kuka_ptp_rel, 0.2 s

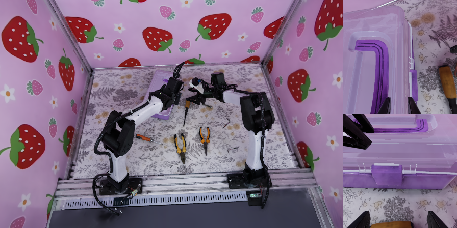R joints 14 121 76 2 -52 -36, 457 -56 87, 26 87 -43, 96 -29 0, 64. L joints -38 110 84 -22 -21 -8, 438 44 133, 70 -9 -70, -30 -94 -17, 19. Camera -166 48 971, 50 0 -87, -4 -100 -3

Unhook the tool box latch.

R: PTP_REL {A1 -0.01, A2 -0.10, A3 -0.22, A4 0.30, A5 -0.10, A6 0.31}
L: PTP_REL {A1 -0.03, A2 0.00, A3 0.41, A4 -0.72, A5 0.10, A6 -0.21}
L: GRIP(7.6)
